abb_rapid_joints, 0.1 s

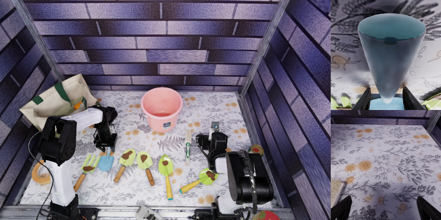R joints 1 87 20 39 4 1, 368 -314 60, 88 -8 -47, -7 -100 3, 94. L joints -15 117 81 -68 4 -14, 301 215 16, -26 0 -97, 0 -100 0, 46. Camera -142 -85 881, 64 1 -77, 1 -100 0
T_ROB_R: MoveAbsJ [1.1,87.2,19.6,39.2,4.3,1.0], vmax, fine, tool0;
T_ROB_R: g_MoveTo 93.6;
T_ROB_L: MoveAbsJ [-15.3,117.4,80.9,-68.4,4.3,-14.1], vmax, fine, tool0;
T_ROB_L: g_MoveTo 45.6;

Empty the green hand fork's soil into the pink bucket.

T_ROB_L: MoveAbsJ [-15.3,117.2,81.6,-69.1,4.3,-14.1], vmax, fine, tool0;
T_ROB_L: g_MoveTo 46.4;
